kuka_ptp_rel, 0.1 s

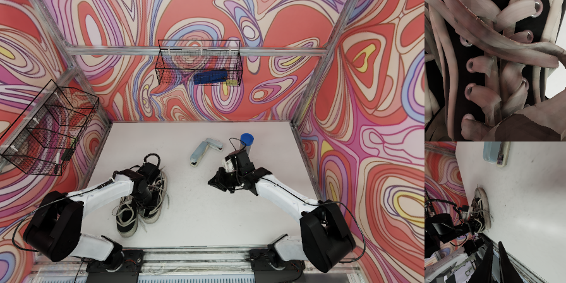R joints 28 79 47 -20 -33 54, 256 -58 141, 19 74 -65, -15 -63 -76, 8. L joints -26 85 45 -50 -1 -27, 202 209 35, 1 1 -100, 2 -100 -1, 23. Camera -118 -57 873, 63 -1 -78, -1 -100 0

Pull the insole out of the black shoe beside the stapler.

R: GRIP(6.8)
L: PTP_REL {A1 0.05, A2 0.18, A3 0.55, A4 -0.61, A5 0.09, A6 0.02}
L: GRIP(54.1)
